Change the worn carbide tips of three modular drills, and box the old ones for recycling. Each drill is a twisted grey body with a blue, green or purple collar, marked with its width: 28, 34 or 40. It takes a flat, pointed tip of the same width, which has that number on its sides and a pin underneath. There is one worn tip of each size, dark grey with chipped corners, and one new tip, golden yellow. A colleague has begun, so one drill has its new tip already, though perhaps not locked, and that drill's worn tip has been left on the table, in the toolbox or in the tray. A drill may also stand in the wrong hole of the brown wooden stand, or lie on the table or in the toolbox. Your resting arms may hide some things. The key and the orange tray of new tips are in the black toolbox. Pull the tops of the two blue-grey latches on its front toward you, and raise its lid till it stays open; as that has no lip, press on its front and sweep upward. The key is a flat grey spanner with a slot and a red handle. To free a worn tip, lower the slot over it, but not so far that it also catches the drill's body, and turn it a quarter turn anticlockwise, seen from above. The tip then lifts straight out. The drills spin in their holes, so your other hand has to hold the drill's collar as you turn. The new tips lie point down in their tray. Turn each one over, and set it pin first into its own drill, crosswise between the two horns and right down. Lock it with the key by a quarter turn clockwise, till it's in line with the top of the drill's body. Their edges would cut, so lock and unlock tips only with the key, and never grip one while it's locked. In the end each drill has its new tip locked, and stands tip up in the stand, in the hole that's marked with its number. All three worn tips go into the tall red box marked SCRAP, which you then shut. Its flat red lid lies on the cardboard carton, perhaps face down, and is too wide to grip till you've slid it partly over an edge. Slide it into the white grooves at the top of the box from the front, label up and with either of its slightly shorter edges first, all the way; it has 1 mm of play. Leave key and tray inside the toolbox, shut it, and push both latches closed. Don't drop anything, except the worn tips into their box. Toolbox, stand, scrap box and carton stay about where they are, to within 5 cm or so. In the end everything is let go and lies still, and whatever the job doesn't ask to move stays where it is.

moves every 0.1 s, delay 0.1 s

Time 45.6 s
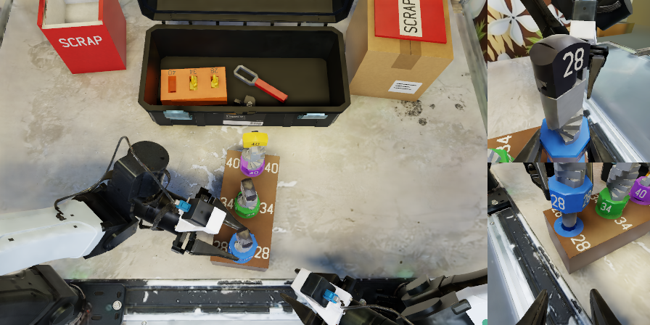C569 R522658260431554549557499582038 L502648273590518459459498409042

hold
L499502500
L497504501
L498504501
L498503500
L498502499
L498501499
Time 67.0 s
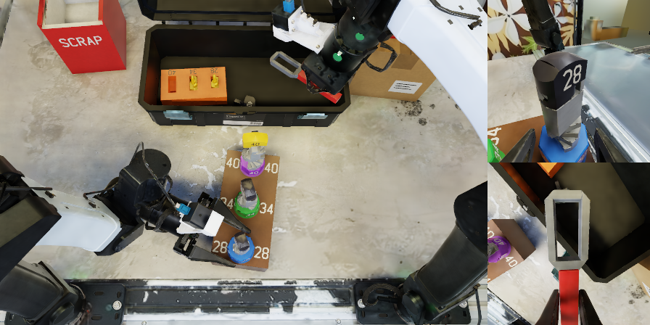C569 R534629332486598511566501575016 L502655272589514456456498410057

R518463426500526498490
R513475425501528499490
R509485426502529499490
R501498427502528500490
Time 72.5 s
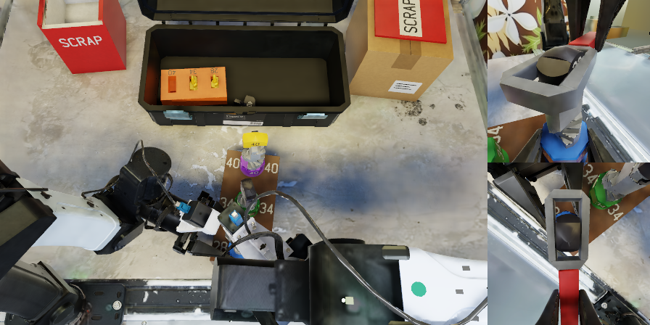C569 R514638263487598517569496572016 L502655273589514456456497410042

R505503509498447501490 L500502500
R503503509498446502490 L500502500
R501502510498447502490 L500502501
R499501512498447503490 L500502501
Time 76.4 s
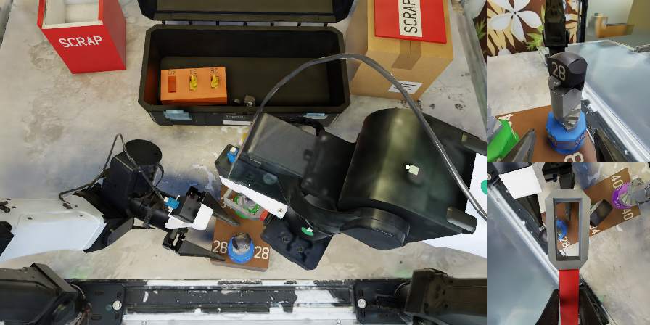C569 R515620275485599504559506580016 L498653275590517460459497409057

R490508508501548495490 L487494498497505499500
R491508508502542495490 L488492500497504499500
R492508508502536495490 L489490502497503499500
R492507509503529496490 L484486510496492499500
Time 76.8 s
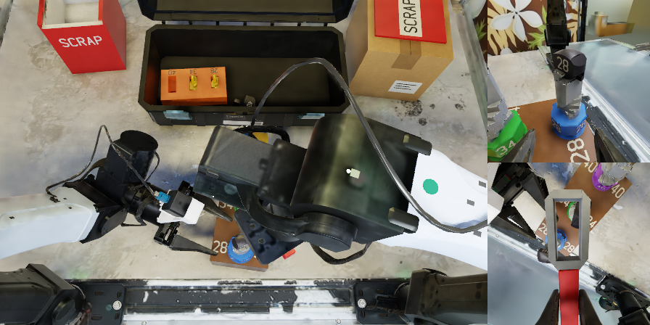C569 R511622276492600505588505548016 L494653277590517460459498409057

R493506509504524496490 L479483517496482500500
R497511507504514496490 L479479527497470499500
R501516506505505496490 L484477538499463499500
R503515505505501496490 L496480542499460497500
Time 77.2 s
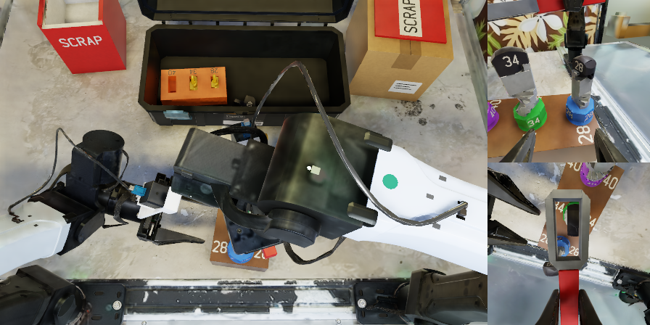C569 R509625277495600505596503529016 L488648282596517479479499402057

R504511505505500496490 L505481543500459495500
R502503506505500498490 L512491532499467495500
R502502506505500498490 L515496520500475495500
R503502505505500498490 L513499514500482496500
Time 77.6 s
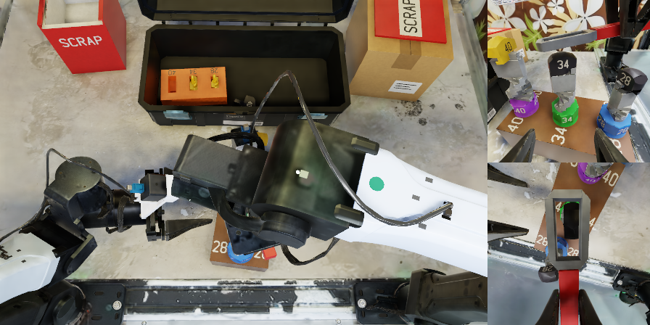C569 R509627277497600505596502528016 L490646290598517511511500401057

R503502505505500498490 L511501509500487497500
R503502504505500498490 L509498508501490497500
R503501503503500498490 L509497506502492496500
R502500502 L513498506502495496500
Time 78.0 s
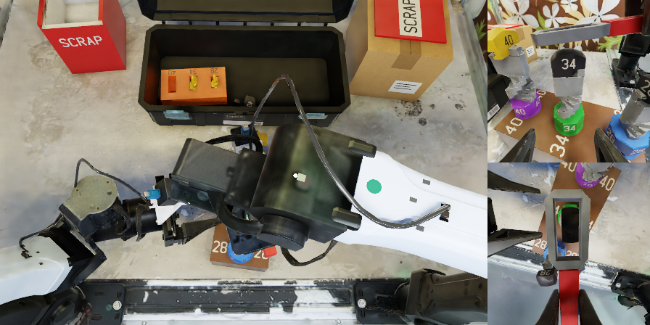C569 R509628278498600508596500528016 L494649290596517520521500402057

R502500501 L518499506501497497500
L522498507501498497500
L526492509502499495500
L525491510503499494500
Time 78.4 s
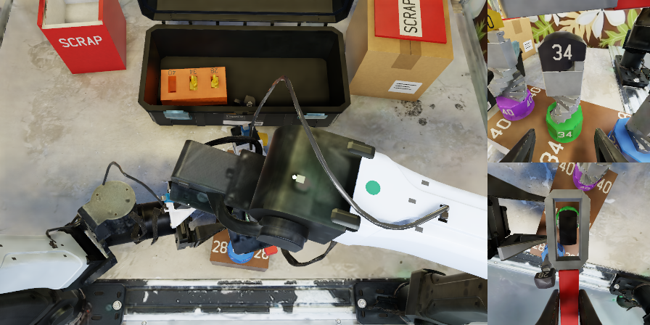C569 R509628278499600510596499528016 L499653290596520521522498402057

L521493509502499495500
L514499506501499496500
L508504504500499498500
L505503503
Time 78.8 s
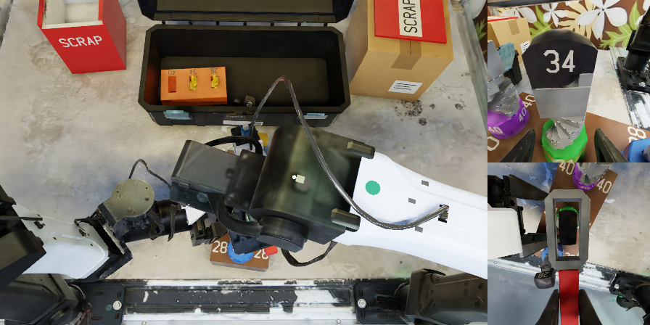C569 R509628278499600510596499528016 L504655291596520521522498402057

L504497503
L504493502501500496500
L504494502501500497500
L504495502
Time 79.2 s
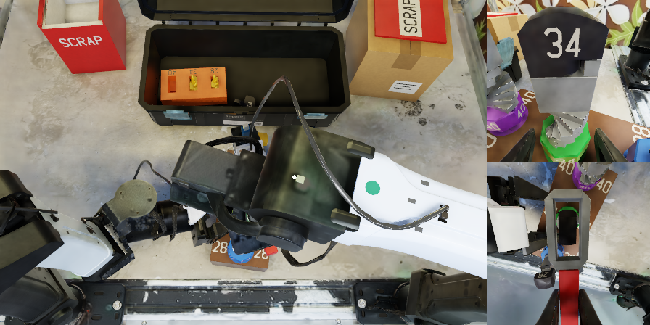C569 R509628278499600510596499528016 L504656292596520521522498403057

L503495502
L503496501
L502497501
L502498500
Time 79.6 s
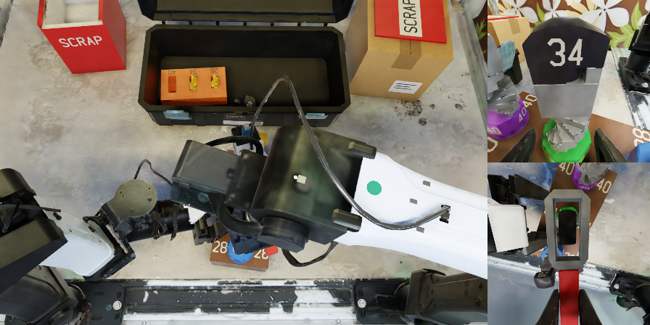C569 R509628278498600510596499528016 L505655292596518521522498403057

hold
hold
hold
hold
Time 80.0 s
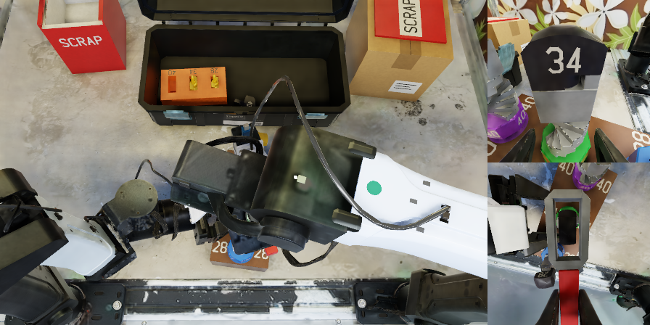C569 R509628278498600510596499528016 L505655292596518521522498402057

R499504499 L499500500
R498508499499500501490 L499499499
R498511499
R497511499
R497509499
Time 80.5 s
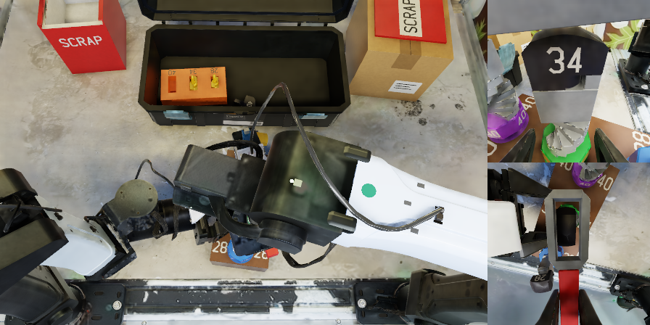C569 R510631278499600509596498528016 L505655292596518521522498403057

R498508500499500501490
R498505500
R498502500
R498500500 L499502499500500500467
